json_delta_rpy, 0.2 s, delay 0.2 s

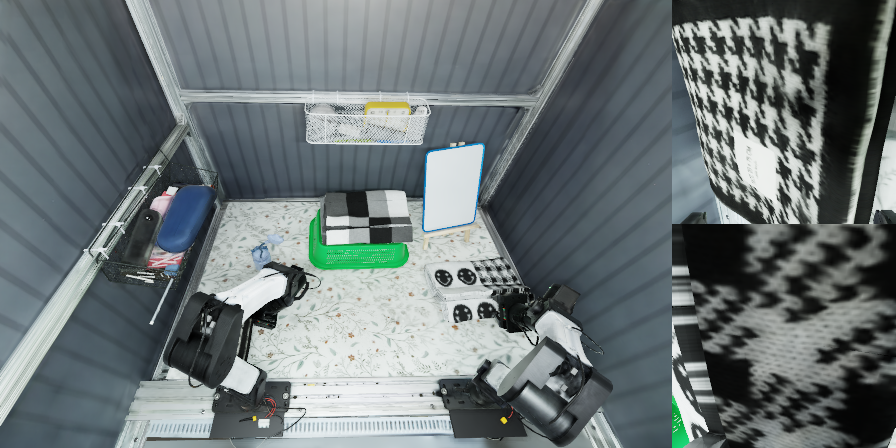R 221 -414 67, 60 7 -79, -79 -6 -61, 42. L 181 342 83, -2 70 -72, 0 -72 -70, 72. Camera -131 90 864, 65 -1 -76, -1 -100 1

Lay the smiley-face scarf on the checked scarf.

{"right": {"position": {"x": 2.8, "y": 6.0, "z": 24.1}, "rotation": {"roll": 0.9, "pitch": -1.1, "yaw": -0.5}, "grip": 0.41}, "left": {"grip": 0.79}}
